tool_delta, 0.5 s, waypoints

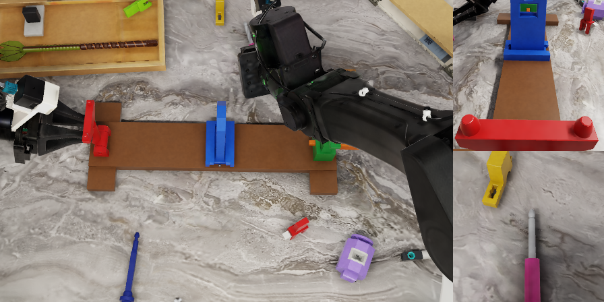R 73 784 464, -18 70 69, 97 1 24, 35. L -181 767 330, 97 26 -2, -1 -1 -100, 15. Camera 834, 2 93 36, 100 -3 0

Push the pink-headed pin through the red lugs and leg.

R497500529501499499501 L500500500500500500485
